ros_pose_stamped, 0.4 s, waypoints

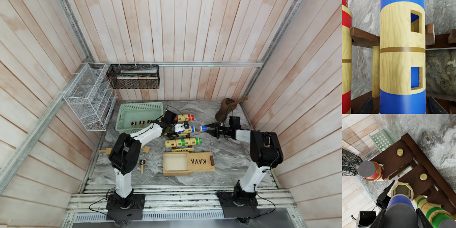R 403 -187 110, 37 88 -30, -59 -3 -81, 35. L 399 14 102, 41 -43 -80, -91 -8 -42, 62. Camera -118 62 904, 63 -1 -77, -2 -100 0
right_pose: {position: {x: 0.4030, y: -0.1869, z: 0.1096}, orientation: {x: -0.715, y: 0.372, z: 0.047, w: 0.590}}
right_gripper: {position: 0.0346}
left_pose: {position: {x: 0.3993, y: 0.0143, z: 0.1023}, orientation: {x: 0.664, y: -0.678, z: 0.314, w: 0.006}}
left_gripper: {position: 0.0619}

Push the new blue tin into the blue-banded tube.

right_pose: {position: {x: 0.4051, y: -0.1810, z: 0.1076}, orientation: {x: -0.716, y: 0.372, z: 0.052, w: 0.588}}
right_gripper: {position: 0.0230}
left_pose: {position: {x: 0.3993, y: 0.0143, z: 0.1023}, orientation: {x: 0.662, y: -0.679, z: 0.316, w: 0.008}}
left_gripper: {position: 0.0336}
